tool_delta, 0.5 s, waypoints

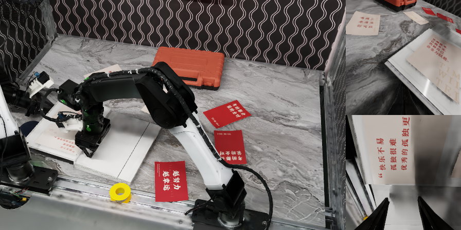R -243 887 777, -13 99 4, 31 1 95, 56. L -415 914 977, 81 56 17, 33 -21 -92, 0. Camera 938, 0 70 72, 100 0 0

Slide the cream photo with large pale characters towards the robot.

R501500493499507505499 L500500500
